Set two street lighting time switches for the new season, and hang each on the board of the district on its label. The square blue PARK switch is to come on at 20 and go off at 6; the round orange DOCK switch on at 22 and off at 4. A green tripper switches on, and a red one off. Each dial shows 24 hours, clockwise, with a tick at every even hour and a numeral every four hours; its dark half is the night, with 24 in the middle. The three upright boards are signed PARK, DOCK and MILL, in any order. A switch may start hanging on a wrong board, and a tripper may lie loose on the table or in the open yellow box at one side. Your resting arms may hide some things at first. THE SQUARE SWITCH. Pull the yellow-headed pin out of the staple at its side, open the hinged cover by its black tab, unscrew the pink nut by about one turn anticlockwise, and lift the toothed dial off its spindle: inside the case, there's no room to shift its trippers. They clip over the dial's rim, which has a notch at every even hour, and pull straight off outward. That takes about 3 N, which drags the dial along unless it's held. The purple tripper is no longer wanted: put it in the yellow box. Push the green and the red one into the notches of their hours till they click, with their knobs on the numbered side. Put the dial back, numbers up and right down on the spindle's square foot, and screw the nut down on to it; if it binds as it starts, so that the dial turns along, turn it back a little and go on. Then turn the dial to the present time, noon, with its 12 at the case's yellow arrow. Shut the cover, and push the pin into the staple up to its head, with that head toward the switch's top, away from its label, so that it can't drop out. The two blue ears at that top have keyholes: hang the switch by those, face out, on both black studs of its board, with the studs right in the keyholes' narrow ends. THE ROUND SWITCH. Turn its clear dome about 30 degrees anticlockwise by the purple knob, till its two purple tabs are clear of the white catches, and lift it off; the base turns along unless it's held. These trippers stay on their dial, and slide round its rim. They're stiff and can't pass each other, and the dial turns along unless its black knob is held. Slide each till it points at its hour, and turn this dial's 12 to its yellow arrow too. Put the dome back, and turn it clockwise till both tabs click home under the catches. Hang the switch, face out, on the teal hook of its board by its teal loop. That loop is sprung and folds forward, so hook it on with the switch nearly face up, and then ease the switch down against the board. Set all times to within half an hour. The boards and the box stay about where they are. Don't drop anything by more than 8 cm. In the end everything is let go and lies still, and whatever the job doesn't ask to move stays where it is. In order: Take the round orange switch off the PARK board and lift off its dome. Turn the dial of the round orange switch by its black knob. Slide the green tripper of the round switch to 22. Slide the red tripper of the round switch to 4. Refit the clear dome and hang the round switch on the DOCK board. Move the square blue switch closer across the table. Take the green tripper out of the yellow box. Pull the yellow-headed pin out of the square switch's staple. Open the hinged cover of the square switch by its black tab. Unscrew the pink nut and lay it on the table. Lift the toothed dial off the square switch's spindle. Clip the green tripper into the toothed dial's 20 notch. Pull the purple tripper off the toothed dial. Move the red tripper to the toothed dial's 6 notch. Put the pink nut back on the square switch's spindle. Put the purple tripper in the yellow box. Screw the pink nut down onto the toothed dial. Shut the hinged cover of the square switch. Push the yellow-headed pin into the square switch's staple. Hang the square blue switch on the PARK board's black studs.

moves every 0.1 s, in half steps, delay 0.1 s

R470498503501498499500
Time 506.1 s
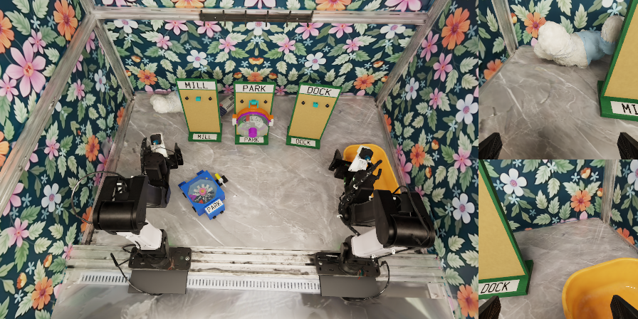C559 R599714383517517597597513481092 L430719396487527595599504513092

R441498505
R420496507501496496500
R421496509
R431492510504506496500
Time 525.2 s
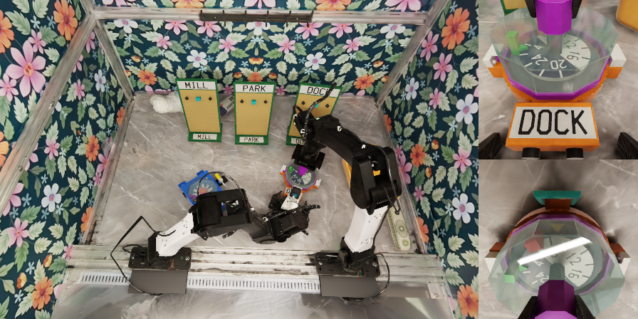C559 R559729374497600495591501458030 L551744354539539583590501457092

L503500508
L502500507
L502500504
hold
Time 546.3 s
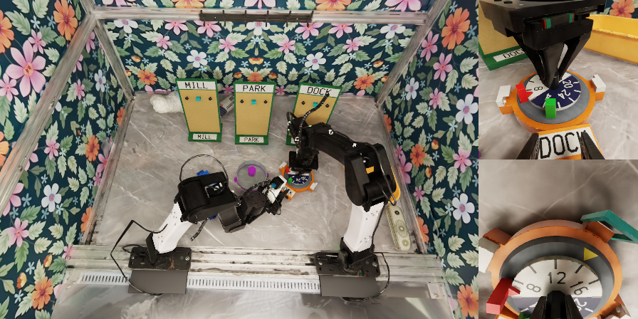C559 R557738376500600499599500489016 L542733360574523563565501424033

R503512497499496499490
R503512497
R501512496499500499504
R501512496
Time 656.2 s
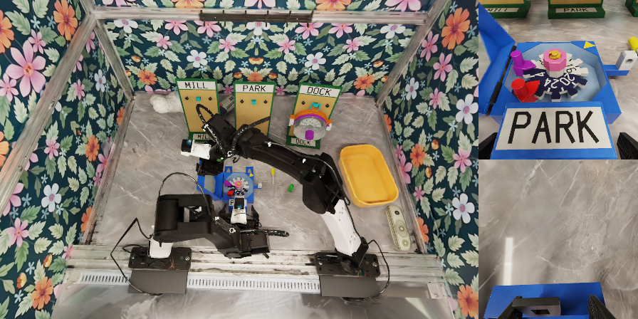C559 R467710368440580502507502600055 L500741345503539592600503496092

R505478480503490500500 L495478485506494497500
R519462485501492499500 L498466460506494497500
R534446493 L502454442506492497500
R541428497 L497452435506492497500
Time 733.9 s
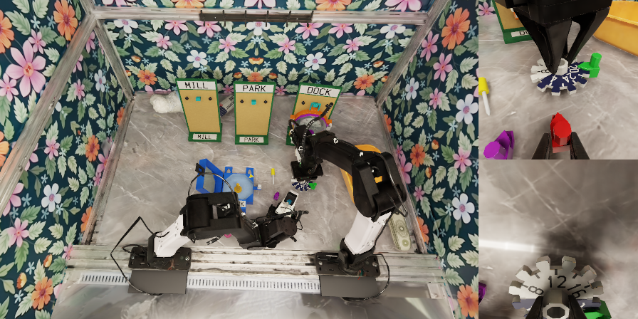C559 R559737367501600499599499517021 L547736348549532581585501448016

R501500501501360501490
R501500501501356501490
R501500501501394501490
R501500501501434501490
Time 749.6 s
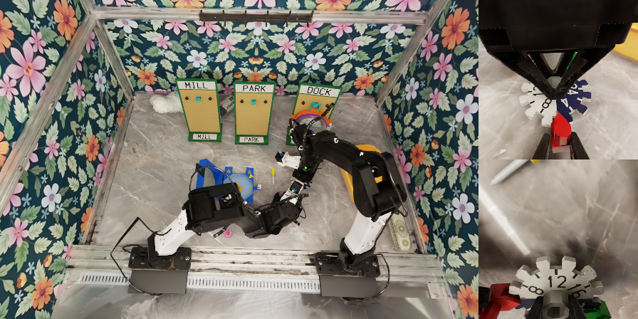C559 R559737369501600501551499586021 L553736357553533578582502444016

R481516436475494507490 L504472534504490487500
R480516433472494507490 L504472528504492487500
R483516430472494507490 L504472525504492487500
R483516430470494505490 L504472525504494487500
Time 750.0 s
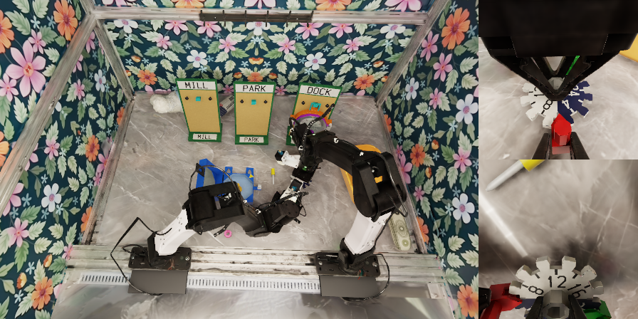C559 R558737370501600503551497586021 L553736359552533579583502445016

R483516430470494505490 L505472524504494487500
R483516430470494505490 L504472525504492487500
R488514440476496505490 L505478515502496489500
R491512448477496504490 L505484510503498491500
R494510456482496502490 L506486505503498491500
R494508456482496502490 L506488505503498491500
R496508461485498502490 L507490501501500493500
R499506466486498501490 L506492497501500493500
R502504472489498500490 L507496493500502494500
R502502477490500499490 L507498490
R505502483492500500490 L508502486500504497500
R504502481492500500490 L508502486
R504502481492500500490 L507502487
R504502481493500499490 L507502487
R504502481493500499490 L507502487
R505502483493500499490 L507502487
R505502483493500499490 L507502487
R502502486494500500490 L504502490
R500500489 L503502494
R498500493 L501502496
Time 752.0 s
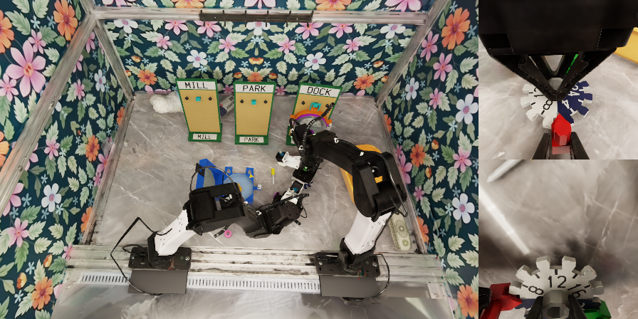C559 R559737368502600500551499586021 L553736357553532579583502444016

R497500494
R497502494
R497500494
R496500496
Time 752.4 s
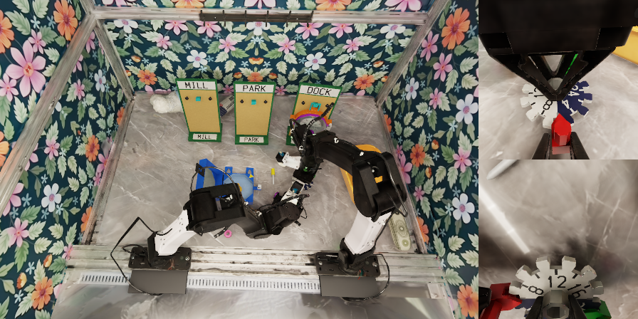C559 R560737368502600500551499586021 L554736357553532578582502443016

R496498499
R496498499
R496498499
R496498499
R496498499
R496498499
R496498499
R496498499
R491502489494498503490 L497494509501498499500
R488504481490498505490 L496490519501496496500
R483508471486496506490 L497484524503494494500
R479510461483494506490 L496478531503492494500
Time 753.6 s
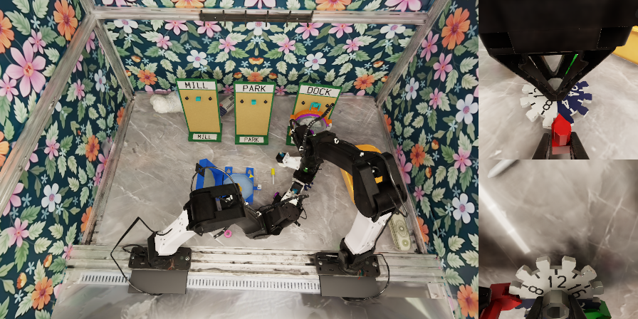C559 R560737367502600500551499586021 L554736357554532578582501443016

R476512453479494508490 L494472538503490491500
R472516442475492509490 L496468545504488490500
R474516440475486509490 L496468543504488490500
R478514439473482508490 L499468540504488490500
R479514437472482507490 L499466540505490488500
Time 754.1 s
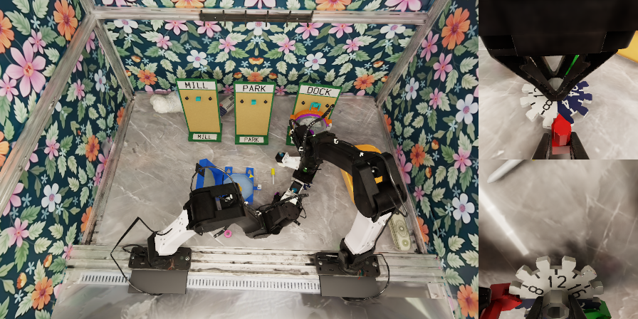C559 R559737368501600501550498587021 L553737357553533578583501444016

R481512436472486507490 L500464538505490488500
R479512437472500507490 L500464538505490488500
R475512439472514507490 L500464538505490488500
R475512439472514507490 L500464538505490488500
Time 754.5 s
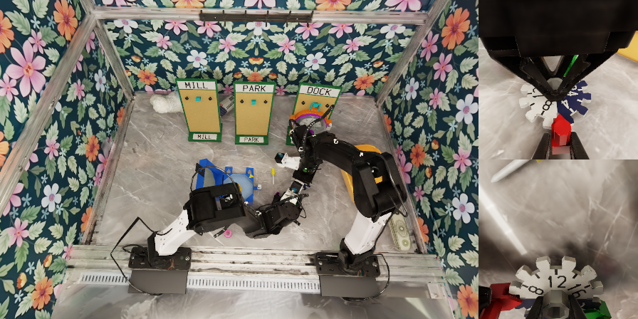C559 R559738368501600502548498588021 L553737357553533578583501444016

R475512439473510508490 L500464538505490488500
R479512437472492507490 L501464537505490488500
R483512436472478507490 L503464535505492488500
R482512437472476507490 L503464535505492488500
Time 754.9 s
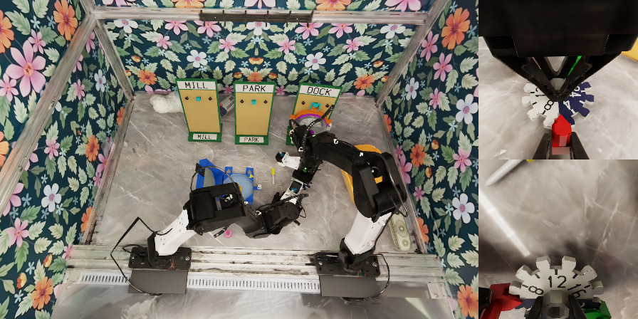C559 R559738368501600502552498585021 L553737358552533579583502444015

R483512436472480507490 L503464535505492488500
R487508447476490505490 L504470528504494490500
R491504456480496504490 L502476521504494493500
R494502465483498503490 L503480517503496494500
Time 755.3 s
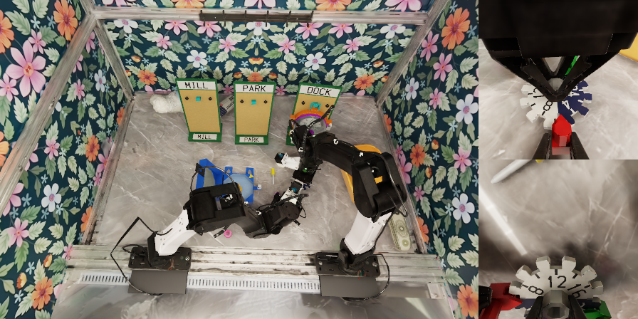C559 R559738368501600502548498588021 L553737357553533578583501444015

R494502465483500503490 L502480515503496494500
R495502470485500502490 L503482511503498494500
R498500476487502502490 L503486508
R499498480490504502490 L504488504503500497500
R501496487492506500490 L504492501
R503494491494508500490 L504494496501502499500
R503494494494506500490 L504496496
R501494496496506499490 L503496497
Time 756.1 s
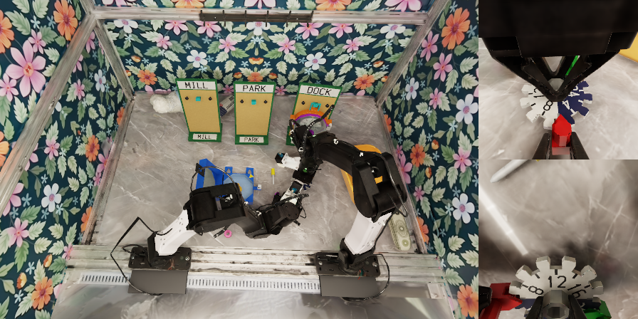C559 R559738368501600501549499587021 L553737357553533578583501444015

R501494496 L503496497
R500494497 L503496500
R500494497 L503496500
R501494499 L503496500
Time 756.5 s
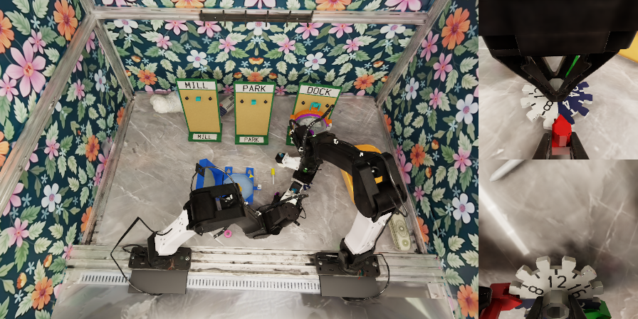C559 R559738368501600501550499587021 L553737357553533578583501444015

R501494499 L503496500
R501494499 L503496500
R501494499 L503496500
R501494501 L503498497
R503492503500502500490 L503500494
R505492507 L504502493500502503500
R505492510501504499490 L503504491
R506490514504504498490 L502506489
R506490520506504497490 L502506489499504504500
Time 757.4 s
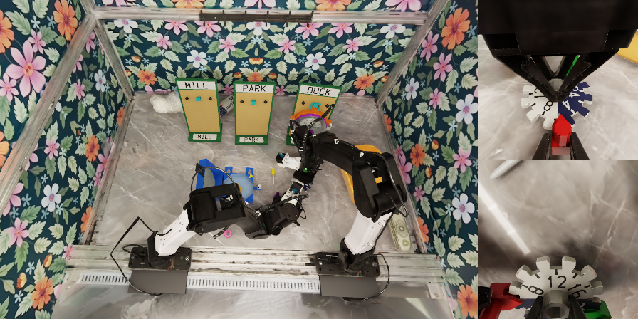C559 R559738367501600500550500586021 L553737357554532578582501443015

R503492517504502498490 L495506479
R502492515 L486504471500502503500
R502492513 L479502464
R503494514504502498490 L476502464
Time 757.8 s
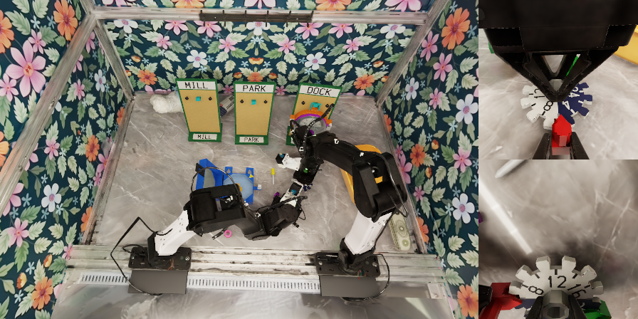C559 R559737366500600498550502586021 L553736355554531578582500443015

R506494520507502495490 L478502468499498507500
R511494526510502493490 L482504475499498507500
R513494531514502491490 L482506478499498507500
R513496533515502490490 L481506477497498509500
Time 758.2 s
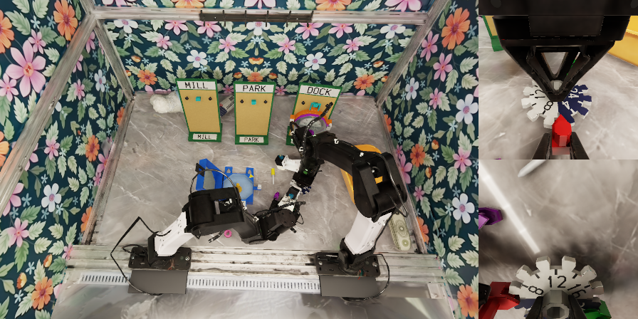C559 R557737363496600493550508586021 L551736352555530578582499443015

R513496533515502490490 L479504475499500510500
R513496533515502490490 L479504472499500510500
R516496536515502490490 L481504477499500510500
R517496538515502490490 L485506481499500510500
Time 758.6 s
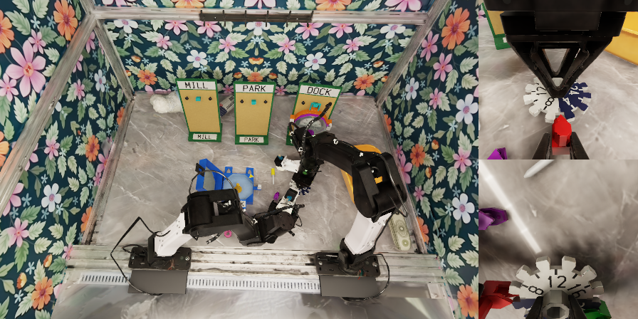C559 R557737363496600492550509586021 L549735350554530579583499444015

R517496538515502490490 L490508485499500510500
R517496538517502488490 L488508486499500510500
R517496538517502488490 L490508488499500510500
R516496536515502490490 L490508488499500510500
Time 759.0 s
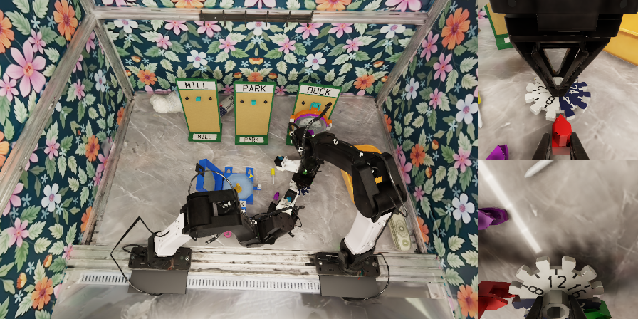C559 R557737363497600493550508586021 L549735350554529579583498444015

R511496529512502492490 L491510489499500510500
R508498521508502497490 L490516493498500511500
R505500510 L490520496498500511500
L491518497497500509500
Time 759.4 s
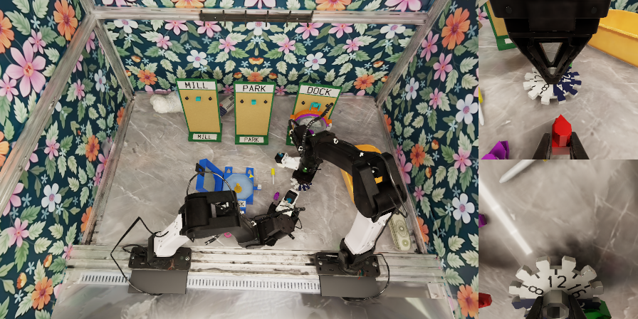C559 R558737367500600499550501586021 L549734348554530579583499444015

L496508499
hold
hold
hold
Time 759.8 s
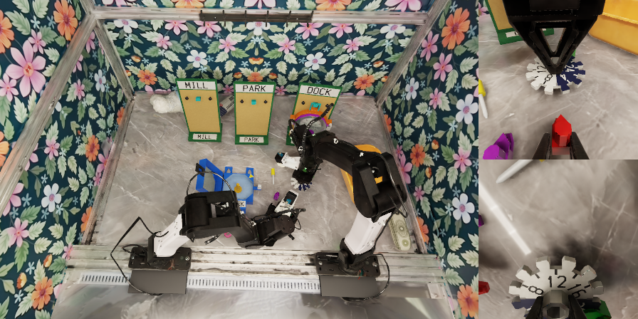C559 R558737367501600500550500586021 L547736348552533579583502444015

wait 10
L502506504498492493500
L502512507498486487500
L502512510498486487500
L503522508500488492500
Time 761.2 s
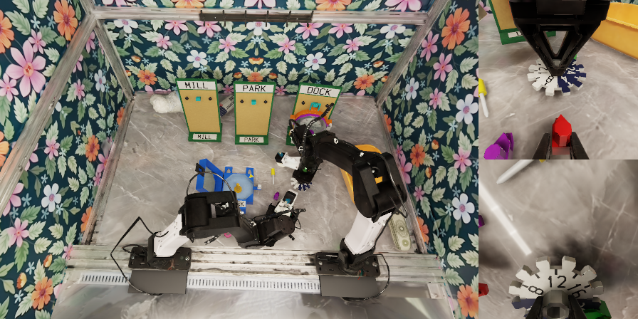C559 R558737367500600499551500586021 L548735348551531580584498446015

L499532507498492496500
L500532506500494500500
L500532503
L502532504
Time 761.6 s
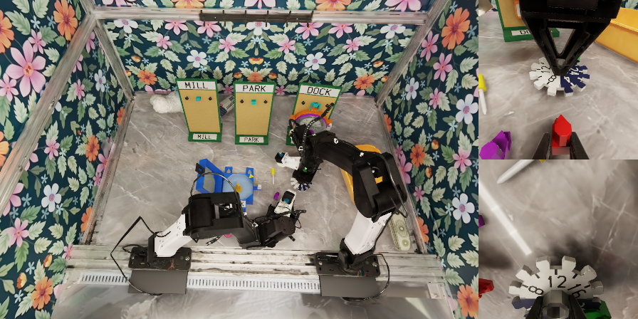C559 R558737367500600499551501586021 L548737349550530581586495449015

L502528504
L502524504
L502520504
L500520503
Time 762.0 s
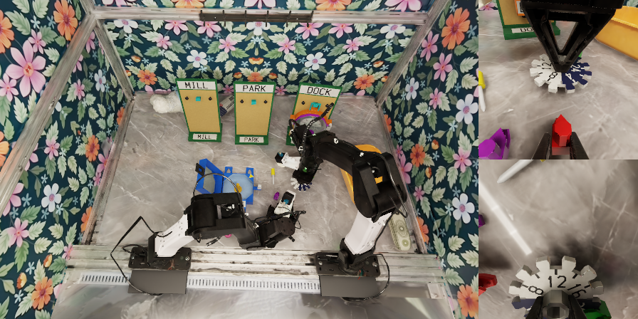C559 R558737367500600499551501586021 L548738349550529582586495449015

L500520503
L500518503
L499512501
hold
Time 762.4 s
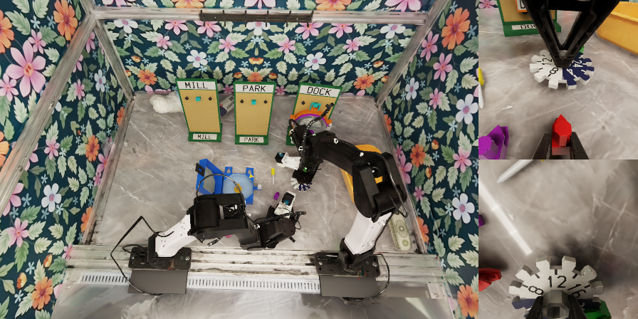C559 R558737367500600499551501586021 L548740349549530582586496450015

hold
hold
hold
L500500500499500501517
L500500500500500500517
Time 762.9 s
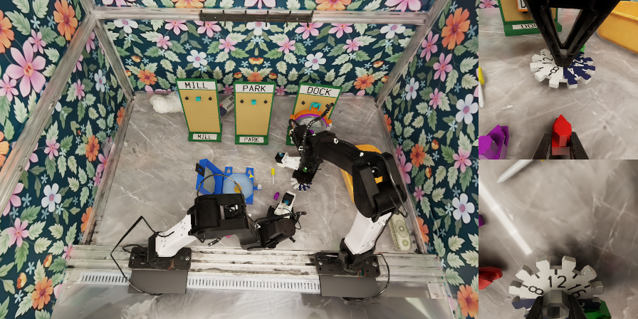C559 R558737367500600499551501586021 L548741349549530582587496450019

L500500500499500501510
hold
hold
hold
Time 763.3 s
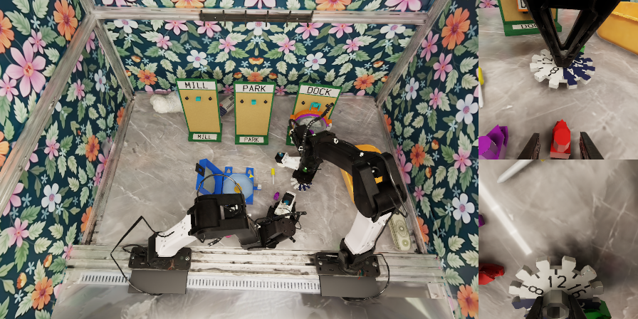C559 R558737367500600499551501586021 L548741349549530582587495450032

L491500486
L485500475
L483498471
L479496472
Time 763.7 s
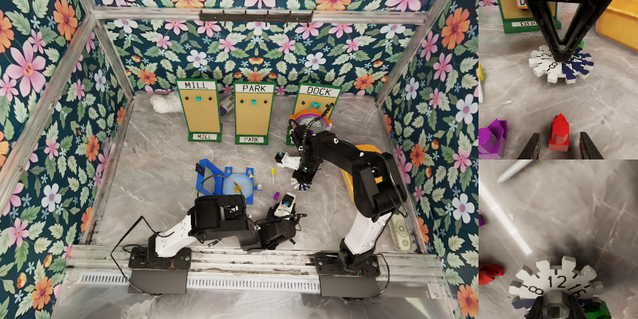C559 R558737367500600499551501586021 L547742347549531582586496450032

L481488480
L481484482
L482482484
L482484484
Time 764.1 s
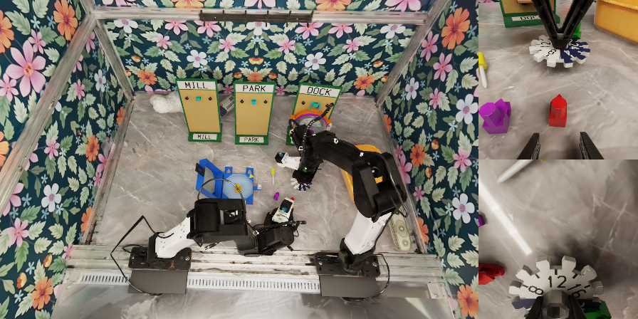C559 R558737367500600499551501586021 L545743343549531582586497450032

L484486488
L488484492503502503500
L493480493506504508500
L494480495506504508500
